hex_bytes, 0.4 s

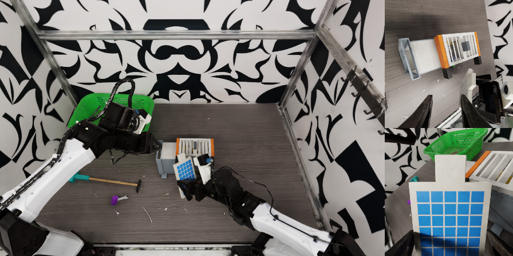R -5 722 338, -73 40 55, 68 36 64, 83. L -122 632 409, 59 75 30, 80 -54 -25, 34. Camera 884, 1 79 62, 100 -1 0

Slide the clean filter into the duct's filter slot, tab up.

80A7FF7FB8097F68048718229528287CC7358DF9E6
